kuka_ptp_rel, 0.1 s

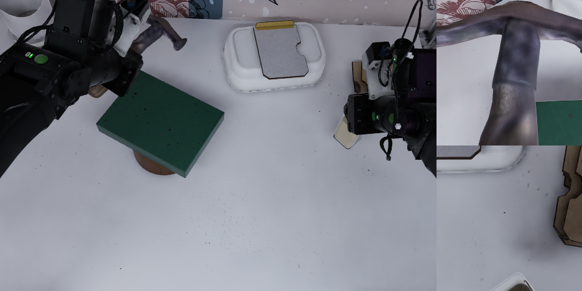R joints 2 88 71 -35 -2 -5, 409 -283 174, 59 8 -80, 13 -99 0, 42. L joints -20 98 93 -39 -3 15, 451 144 248, 68 -19 -71, -47 -85 -22, 31. Camera -12 4 833, 45 -3 -89, 1 -100 4

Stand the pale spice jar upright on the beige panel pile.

R: PTP_REL {A1 -1.23, A2 2.03, A3 2.12, A4 -0.06, A5 0.33, A6 0.38}
R: GRIP(0.0)
L: GRIP(0.5)
